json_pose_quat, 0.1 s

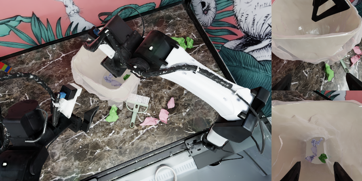R 398 -23 256, 48 33 -81, 57 -82 0, 57. L 295 112 238, 47 -64 -60, -80 -60 1, 92. Camera 131 -10 750, 26 -10 -96, -36 -93 0
{"right": {"position": [0.398, -0.023, 0.256], "rotation": [0.092, -0.908, -0.286, -0.293], "gripper": 0.057}, "left": {"position": [0.295, 0.112, 0.238], "rotation": [0.205, 0.801, -0.398, 0.398], "gripper": 0.092}}

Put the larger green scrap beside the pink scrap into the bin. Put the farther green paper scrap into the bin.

{"right": {"position": [0.391, -0.041, 0.272], "rotation": [0.094, -0.905, -0.294, -0.292], "gripper": 0.058}, "left": {"position": [0.285, 0.103, 0.212], "rotation": [0.221, 0.777, -0.382, 0.448]}}
